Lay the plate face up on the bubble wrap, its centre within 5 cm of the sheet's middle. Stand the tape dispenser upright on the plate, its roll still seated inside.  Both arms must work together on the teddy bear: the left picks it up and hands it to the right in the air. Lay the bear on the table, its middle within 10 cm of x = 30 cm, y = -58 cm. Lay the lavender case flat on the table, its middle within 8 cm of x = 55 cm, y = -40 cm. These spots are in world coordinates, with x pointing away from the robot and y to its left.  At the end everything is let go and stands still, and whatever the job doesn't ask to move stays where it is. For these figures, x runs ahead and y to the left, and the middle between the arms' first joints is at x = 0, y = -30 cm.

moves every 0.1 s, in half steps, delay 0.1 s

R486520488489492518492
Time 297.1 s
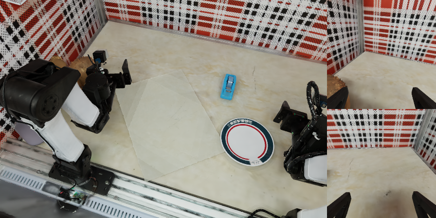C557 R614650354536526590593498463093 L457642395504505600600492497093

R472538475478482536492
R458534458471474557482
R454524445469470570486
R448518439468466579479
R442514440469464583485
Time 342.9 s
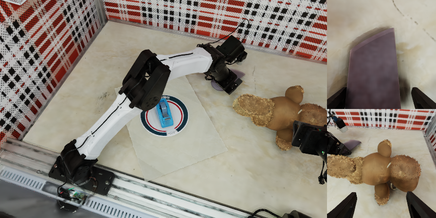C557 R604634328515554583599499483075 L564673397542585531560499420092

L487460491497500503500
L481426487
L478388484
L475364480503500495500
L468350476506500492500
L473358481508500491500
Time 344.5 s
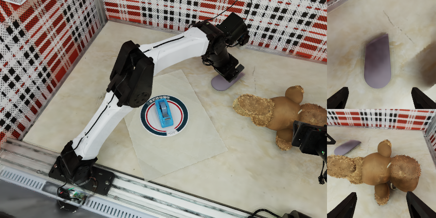C557 R604634328515554583599499483075 L558650393542586531560499420092

L500496500
L500508500
L500510500
L502508501
L502506501
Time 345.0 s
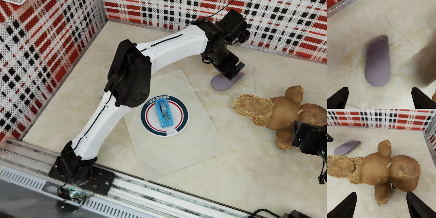C557 R604634328515554583599499483075 L558648392543585531560499420092

L502506501
L501506502
L501506502
L502506501
L502506501
L502504501
L501504502
L502504501
L502504501
L502504501
L501504502
L502504501
L501504502
L502504501
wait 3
L501496502
L500496500
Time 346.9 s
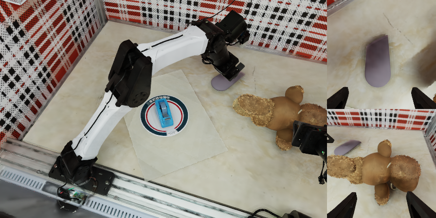C557 R604634328515554583599499483075 L558649393542585531560499420092

hold
hold
hold
hold
hold
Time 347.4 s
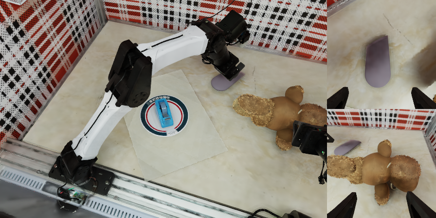C557 R604634328515554583599499483075 L558649393542585531560499420092

done
